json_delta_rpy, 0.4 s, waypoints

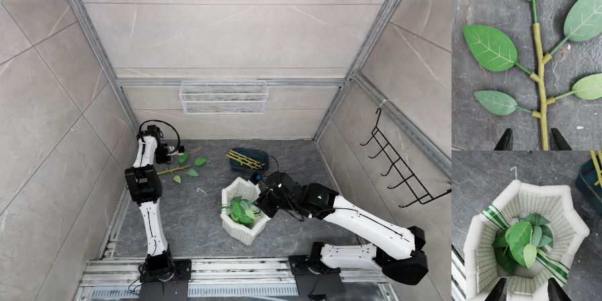R 183 -68 250, 42 43 -80, 73 -69 0, 37. L 509 362 98, 22 -15 -96, -96 -18 -19, 33. Camera -127 77 902, 65 -3 -76, -4 -100 1

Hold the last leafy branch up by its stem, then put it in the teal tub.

{"right": {"position": {"x": 0.1, "y": -0.2, "z": 0.1}}, "left": {"position": {"x": -20.8, "y": 35.2, "z": -15.5}, "rotation": {"roll": -4.2, "pitch": 4.9, "yaw": 2.2}}}
